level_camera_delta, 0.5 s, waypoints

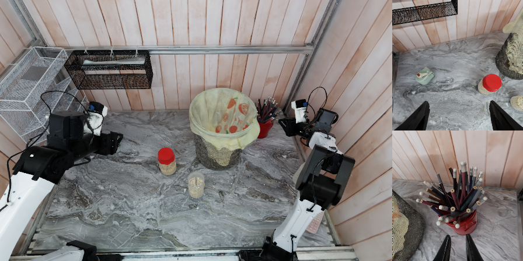R 379 709 638, -41 43 81, 91 21 35, 21. L -287 551 440, 19 59 78, 97 1 -24, 75. Camera 885, 0 77 64, 100 1 0

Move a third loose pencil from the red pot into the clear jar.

R495511506497514505499 L500500500500501500499
